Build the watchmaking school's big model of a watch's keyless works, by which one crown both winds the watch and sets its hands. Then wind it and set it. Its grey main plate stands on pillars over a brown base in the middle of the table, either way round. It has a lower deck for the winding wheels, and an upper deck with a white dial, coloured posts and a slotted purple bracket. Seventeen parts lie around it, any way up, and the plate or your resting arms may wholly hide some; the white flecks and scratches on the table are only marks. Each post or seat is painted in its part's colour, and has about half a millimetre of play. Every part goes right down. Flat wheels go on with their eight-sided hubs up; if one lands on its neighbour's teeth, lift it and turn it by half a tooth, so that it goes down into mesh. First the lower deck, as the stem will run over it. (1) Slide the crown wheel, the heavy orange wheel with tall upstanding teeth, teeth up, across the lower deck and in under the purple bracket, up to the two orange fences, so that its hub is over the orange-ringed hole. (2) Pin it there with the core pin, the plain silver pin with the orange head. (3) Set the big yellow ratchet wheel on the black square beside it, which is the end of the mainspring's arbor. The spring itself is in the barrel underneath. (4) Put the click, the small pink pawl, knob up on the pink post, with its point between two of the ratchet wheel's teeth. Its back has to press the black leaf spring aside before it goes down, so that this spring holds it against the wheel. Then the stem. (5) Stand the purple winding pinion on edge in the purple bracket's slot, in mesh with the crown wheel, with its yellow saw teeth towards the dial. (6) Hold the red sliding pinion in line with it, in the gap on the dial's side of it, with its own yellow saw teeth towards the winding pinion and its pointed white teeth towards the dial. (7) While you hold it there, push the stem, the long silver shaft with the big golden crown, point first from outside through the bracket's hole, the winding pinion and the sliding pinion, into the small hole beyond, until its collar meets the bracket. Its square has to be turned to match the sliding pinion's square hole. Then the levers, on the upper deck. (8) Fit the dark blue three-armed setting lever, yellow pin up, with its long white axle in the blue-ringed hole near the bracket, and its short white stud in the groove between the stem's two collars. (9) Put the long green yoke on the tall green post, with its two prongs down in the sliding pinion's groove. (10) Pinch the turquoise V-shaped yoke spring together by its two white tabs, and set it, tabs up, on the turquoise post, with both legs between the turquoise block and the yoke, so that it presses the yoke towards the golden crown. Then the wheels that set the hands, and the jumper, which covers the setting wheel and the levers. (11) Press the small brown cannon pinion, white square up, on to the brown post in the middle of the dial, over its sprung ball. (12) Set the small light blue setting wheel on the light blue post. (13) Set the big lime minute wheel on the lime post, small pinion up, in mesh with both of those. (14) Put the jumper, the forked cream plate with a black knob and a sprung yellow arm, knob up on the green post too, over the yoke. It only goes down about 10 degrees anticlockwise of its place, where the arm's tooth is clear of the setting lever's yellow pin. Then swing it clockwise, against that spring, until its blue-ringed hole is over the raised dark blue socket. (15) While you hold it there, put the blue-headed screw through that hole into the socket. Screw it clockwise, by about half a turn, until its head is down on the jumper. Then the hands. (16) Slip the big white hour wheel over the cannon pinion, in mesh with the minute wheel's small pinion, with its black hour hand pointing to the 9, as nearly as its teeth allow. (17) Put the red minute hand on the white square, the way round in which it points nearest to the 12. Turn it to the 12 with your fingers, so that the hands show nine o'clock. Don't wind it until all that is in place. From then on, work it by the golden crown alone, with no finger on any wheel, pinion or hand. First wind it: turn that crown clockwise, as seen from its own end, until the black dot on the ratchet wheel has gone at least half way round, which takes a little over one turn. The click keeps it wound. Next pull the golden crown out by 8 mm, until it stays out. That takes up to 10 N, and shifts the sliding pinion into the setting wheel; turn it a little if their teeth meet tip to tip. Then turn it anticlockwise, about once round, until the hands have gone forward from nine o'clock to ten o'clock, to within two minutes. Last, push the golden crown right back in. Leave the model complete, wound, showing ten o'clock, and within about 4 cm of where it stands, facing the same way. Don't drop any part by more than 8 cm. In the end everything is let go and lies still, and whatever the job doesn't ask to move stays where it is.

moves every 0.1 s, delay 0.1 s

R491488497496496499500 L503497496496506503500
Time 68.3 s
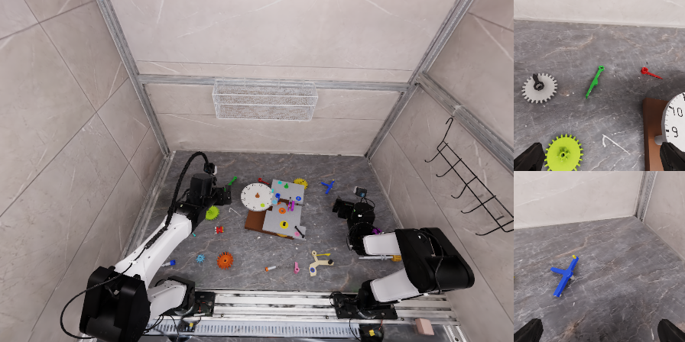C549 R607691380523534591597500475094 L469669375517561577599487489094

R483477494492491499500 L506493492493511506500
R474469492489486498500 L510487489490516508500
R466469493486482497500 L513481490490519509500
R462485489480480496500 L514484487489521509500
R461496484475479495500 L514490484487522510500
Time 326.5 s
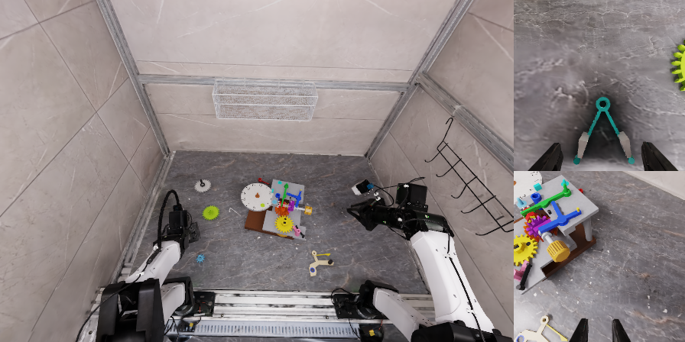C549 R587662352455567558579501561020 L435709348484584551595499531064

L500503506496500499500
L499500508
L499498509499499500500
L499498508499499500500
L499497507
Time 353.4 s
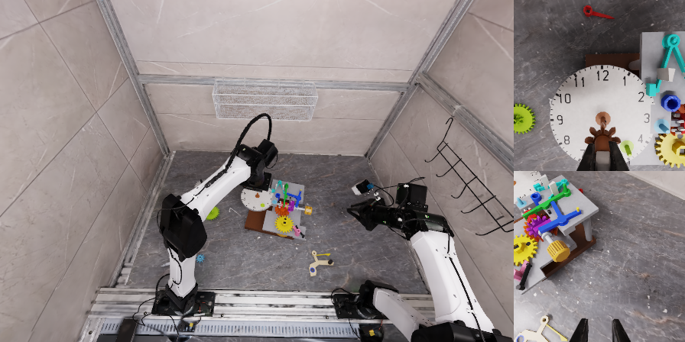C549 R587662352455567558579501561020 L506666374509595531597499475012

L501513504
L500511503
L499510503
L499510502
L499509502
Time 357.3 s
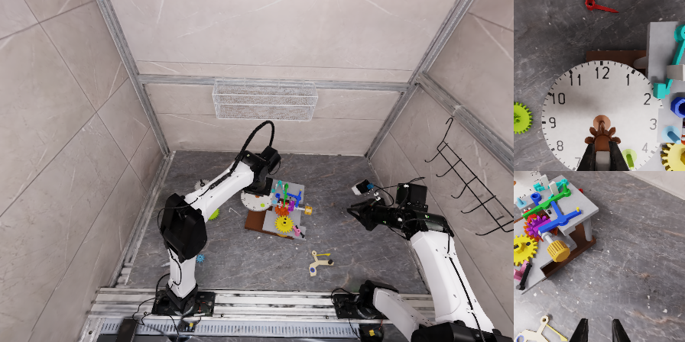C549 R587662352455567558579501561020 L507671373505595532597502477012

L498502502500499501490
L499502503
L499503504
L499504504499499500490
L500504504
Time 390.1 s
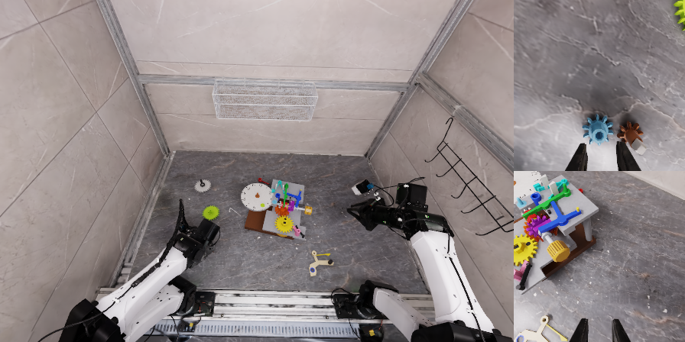C549 R587662352455567558579501561020 L453703329485592536577488563024

L499498503
L499498502
hold
hold
hold
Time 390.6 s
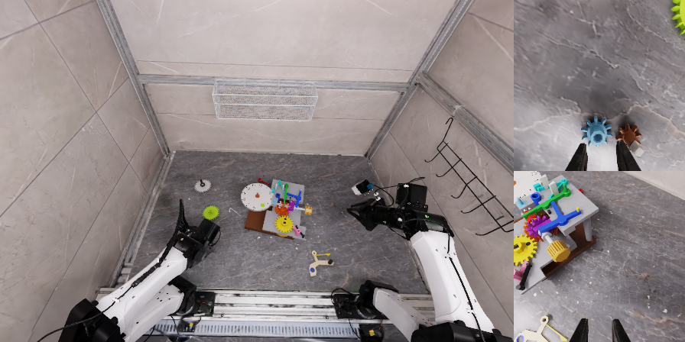C549 R587662352455567558579501561020 L453703329485592537577488563024

hold
hold
L501507500500499500500
L501512500
L501515499
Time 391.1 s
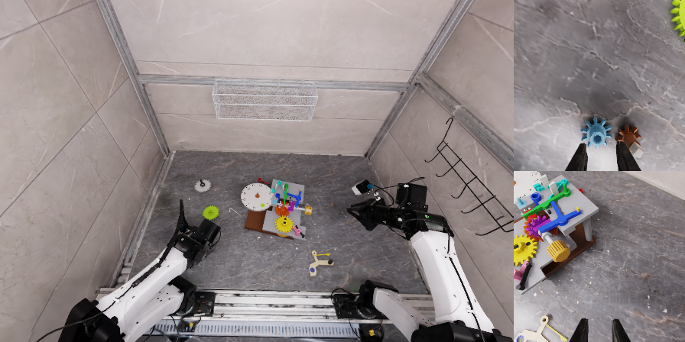C549 R587662352455567558579501561020 L453705329484592537576488564024

L501513500498498501500
L501510502497498502500
L501509503496497502500
L500507503495497502500
L501505503496497501500
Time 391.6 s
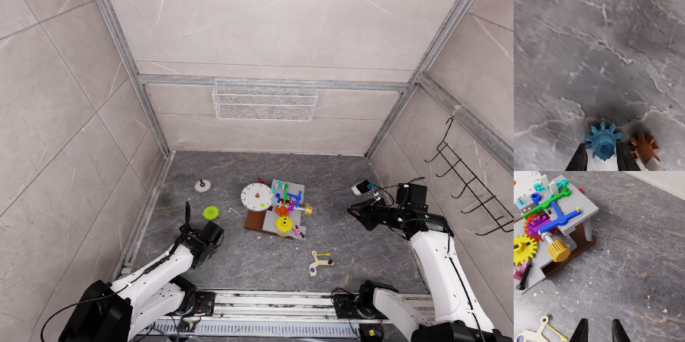C549 R587662352455567558579501561020 L453711328479593529575496566024

L501502504496497501500
L502500505497497500500
L503498506498498500500
L503498504
L503498503
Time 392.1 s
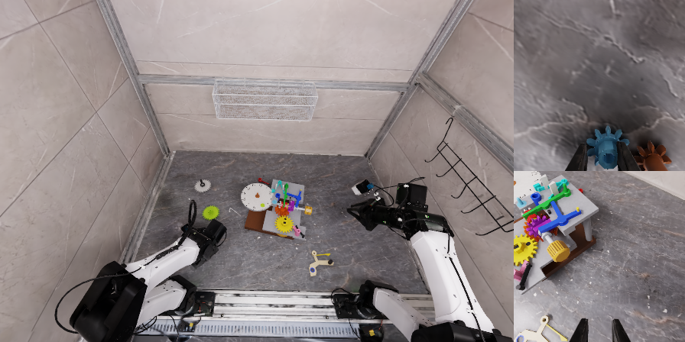C549 R587662352455567558579501561020 L453712328476594525574501567024

L502498502
L502498503
L502498503
L502498502
L502498501
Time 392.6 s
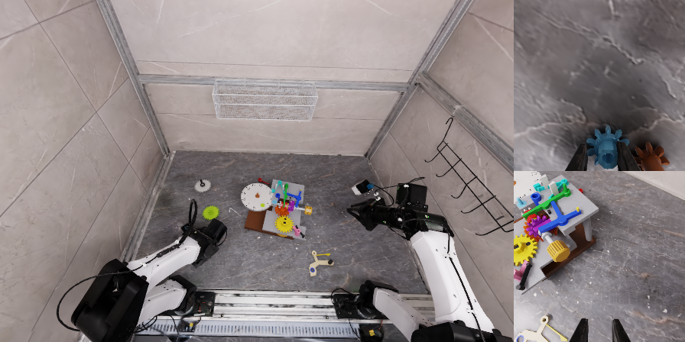C549 R587662352455567558579501561020 L453712328476594525574501568024

L502499501
hold
hold
hold
hold
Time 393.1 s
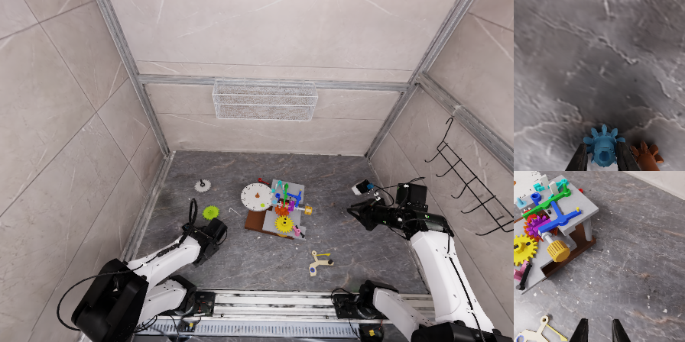C549 R587662352455567558579501561020 L453712329477594525574500568024

hold
L499500499500499500482
L499500499500499500482
L499500499500500500492
L499500499500500500493
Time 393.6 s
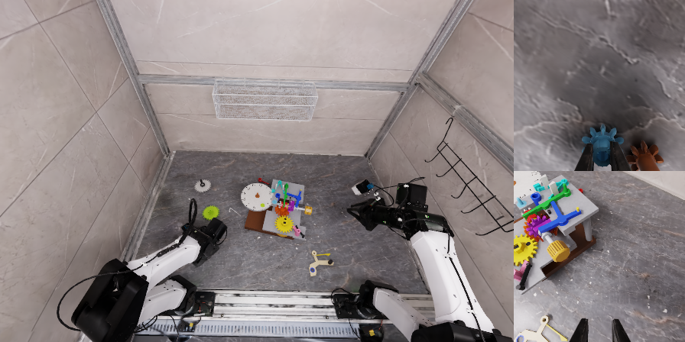C549 R587662352455567558579501561020 L453712329477594525573499568014

L499500499500500500493
hold
L507483503500505500490
L514467507500510500490
L524460514500517500490
L530465515499523501490
L531474512496526503490
